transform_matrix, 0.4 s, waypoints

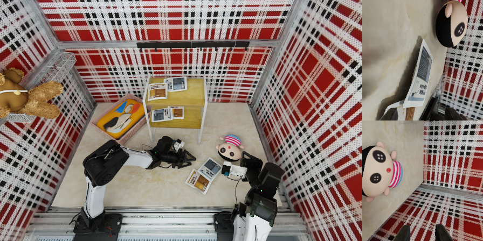R 219 -333 217, 92 2 -38, 38 1 92, 25. L 275 -113 61, 2 -90 -43, 5 -43 90, 46. Camera -117 -64 881, 63 0 -77, 0 -100 -1
right matrix: -0.026 0.380 0.924 0.219 1.000 0.012 0.024 -0.333 -0.002 0.925 -0.381 0.217; gripper: 0.025
left matrix: 0.998 0.053 0.019 0.275 0.040 -0.427 -0.903 -0.113 -0.039 0.903 -0.429 0.061; gripper: 0.046

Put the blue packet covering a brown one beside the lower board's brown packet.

right matrix: -0.026 0.381 0.924 0.219 1.000 0.011 0.024 -0.333 -0.001 0.925 -0.381 0.217; gripper: 0.026
left matrix: 0.997 -0.008 -0.074 0.273 -0.072 -0.385 -0.920 -0.150 -0.022 0.923 -0.385 0.022
